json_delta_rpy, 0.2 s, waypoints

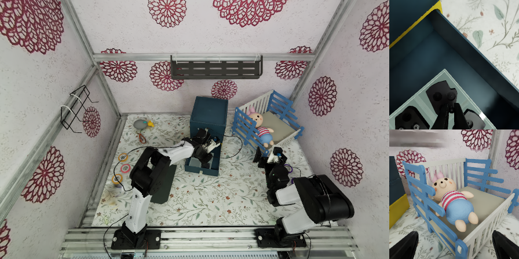R 357 -311 143, 99 -15 -4, -15 -99 -1, 94. L 383 -16 40, 26 -42 -87, -83 -56 2, 6. Camera -116 62 882, 64 -1 -77, -1 -100 0

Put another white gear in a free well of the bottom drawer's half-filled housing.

{"right": {"position": {"x": 0.1, "y": 0.2, "z": 0.2}, "rotation": {"roll": 0.1, "pitch": 0.0, "yaw": 0.0}}, "left": {"position": {"x": 10.2, "y": -9.6, "z": 5.2}, "rotation": {"roll": -1.5, "pitch": -2.2, "yaw": 0.6}, "grip": 0.00}}
